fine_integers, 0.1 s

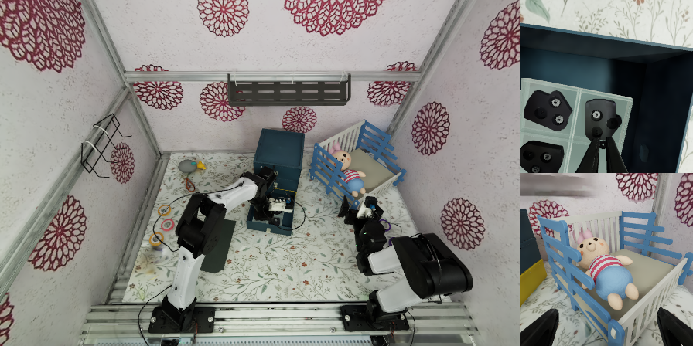R 357 -311 143, 99 -15 -4, -15 -99 -1, 94. L 344 16 44, -5 -34 -94, -100 7 2, 6. Camera -116 62 882, 64 -1 -77, -1 -100 0
35736,-31121,14301,21871,-1806,21046,9360,34353,1575,4426,19463,-20889,3153,597

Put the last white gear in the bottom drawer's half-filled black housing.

35744,-31101,14317,21877,-1824,21066,9360,35113,1162,4113,19669,-21018,3354,0
